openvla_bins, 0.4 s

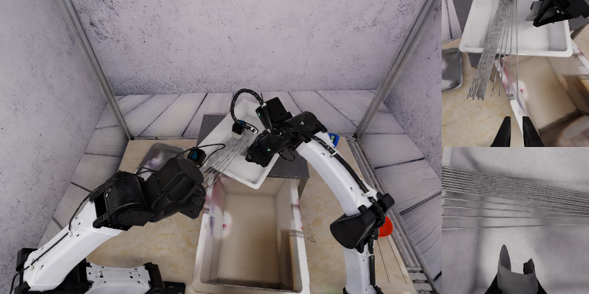R 95 30 773, -41 34 85, 52 -67 52, 21. L -60 114 620, 35 3 94, 88 34 -34, 12. Camera 883, -4 -68 -74

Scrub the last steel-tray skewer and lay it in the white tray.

128 134 136 120 136 129 48 128 128 128 128 128 128 29
